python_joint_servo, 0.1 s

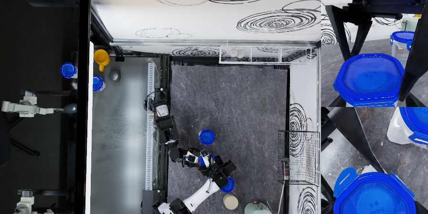R joints 39 116 107 -78 -19 -82, 273 -9 150, -18 29 -94, 85 53 0, 86. L joints -73 108 27 76 -58 -4, 238 -3 125, 96 -27 -7, -27 -96 0, 73. Camera 23 256 2016, -1 2 -100, 100 2 -1
right.servo_j([0.688, 2.024, 1.861, -1.366, -0.337, -1.437])
right.gripper.move(0.086)
left.servo_j([-1.280, 1.884, 0.466, 1.328, -1.013, -0.071])
left.gripper.move(0.073)

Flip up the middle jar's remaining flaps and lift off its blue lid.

right.servo_j([0.686, 2.030, 1.853, -1.360, -0.342, -1.439])
right.gripper.move(0.083)
left.servo_j([-1.259, 1.926, 0.494, 1.335, -1.026, -0.068])
